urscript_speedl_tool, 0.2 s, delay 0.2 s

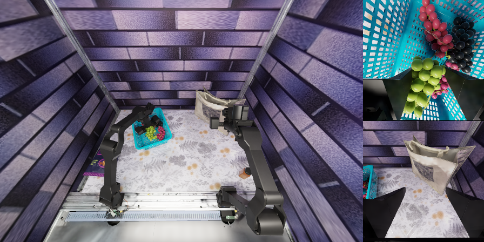R 240 490 407, 0 61 79, 100 1 -1, 86. L -251 715 507, -6 98 17, 73 -7 67, 56. Camera 795, 0 77 64, 100 0 0

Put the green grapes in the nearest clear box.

speedl(in_tool([0.000, 0.000, 0.000, 0.00, 0.00, 0.00]), a=5) # right
rq_move(0) # right
speedl(in_tool([-0.165, -0.125, -0.160, 0.04, 0.00, -0.29]), a=5) # left
rq_move(110) # left
